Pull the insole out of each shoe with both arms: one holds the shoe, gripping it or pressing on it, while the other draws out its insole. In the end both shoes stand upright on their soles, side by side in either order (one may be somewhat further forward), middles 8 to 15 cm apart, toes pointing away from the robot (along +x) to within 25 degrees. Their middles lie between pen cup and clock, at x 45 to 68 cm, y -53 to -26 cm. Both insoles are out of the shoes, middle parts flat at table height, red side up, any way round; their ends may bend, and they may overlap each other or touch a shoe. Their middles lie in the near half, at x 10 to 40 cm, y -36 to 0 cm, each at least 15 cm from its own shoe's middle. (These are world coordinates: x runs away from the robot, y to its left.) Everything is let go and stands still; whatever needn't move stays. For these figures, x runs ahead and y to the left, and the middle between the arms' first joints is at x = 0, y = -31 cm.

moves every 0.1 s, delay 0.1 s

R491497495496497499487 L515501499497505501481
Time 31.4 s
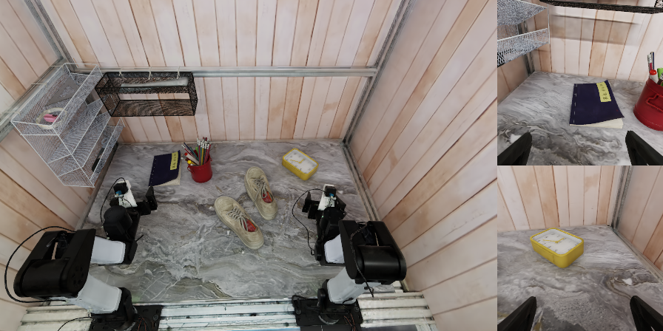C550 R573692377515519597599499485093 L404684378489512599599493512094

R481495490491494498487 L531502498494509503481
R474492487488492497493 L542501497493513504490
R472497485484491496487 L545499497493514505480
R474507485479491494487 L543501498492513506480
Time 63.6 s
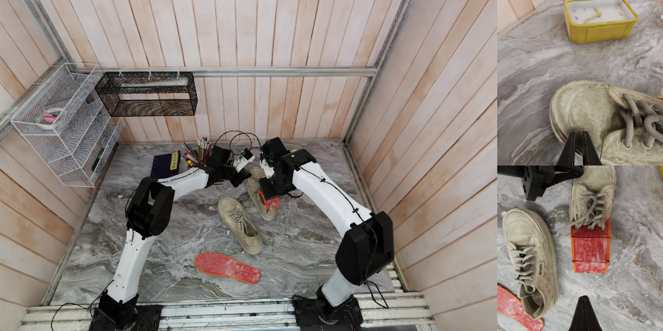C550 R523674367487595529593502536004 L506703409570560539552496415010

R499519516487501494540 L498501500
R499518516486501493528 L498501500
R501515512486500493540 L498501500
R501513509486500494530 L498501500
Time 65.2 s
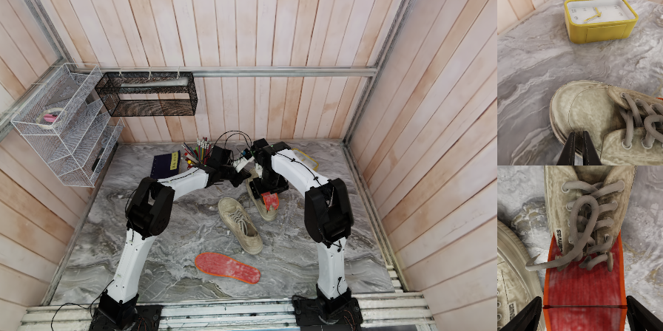C550 R522695377499600507594499534083 L506703409570560539552496415010

R500505498 L498501500
R500503498 L498501500
R500502497 L498501500
R501502497
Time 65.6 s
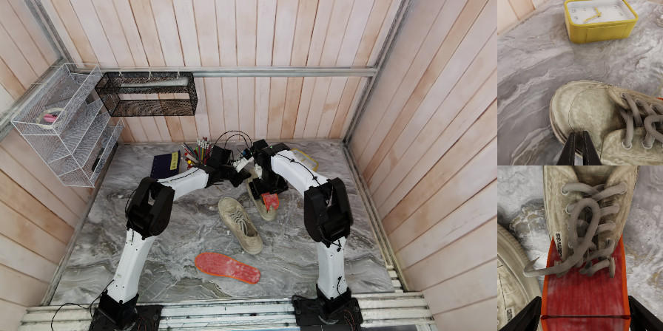C550 R521696378499600507594499534083 L506703409570560539552496415010

R501502497498499500470 L498501500
R501502497498500500470 L498501500
R501502497498500500483 L498501500
R501501497 L498501500
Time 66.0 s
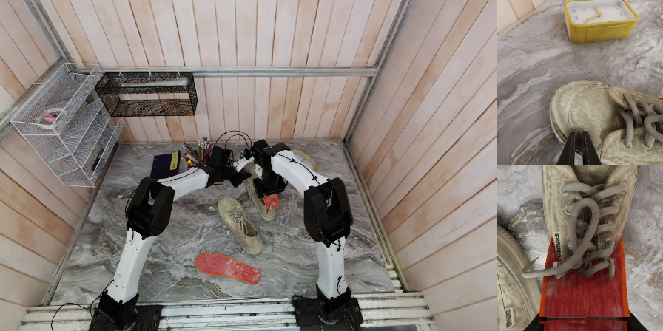C550 R522696378499600507594499534054 L506703409570560539552496415010

R500500497 L498501500
R500500498 L498501500
R500500499500500500473 L498501500
R500500499500500500473 L498501500
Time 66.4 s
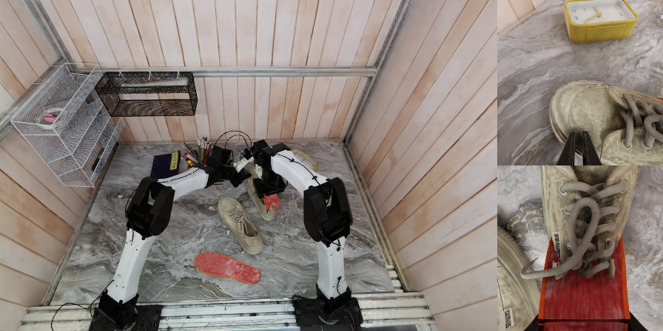C550 R522697378499600506594499534041 L506703409570560539552496415010

R500500499500500500486 L498501500
L498501500
L498501500
L498501500
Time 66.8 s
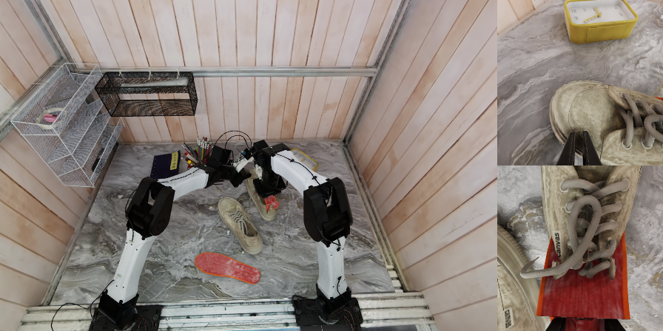C550 R522697377499600506594499534028 L506703409570560539552496415010

R500499500500500500472 L498501500
R500499500500500500472 L498501500
R500499500500500500480 L498501500
R500499500501500500480 L498501500
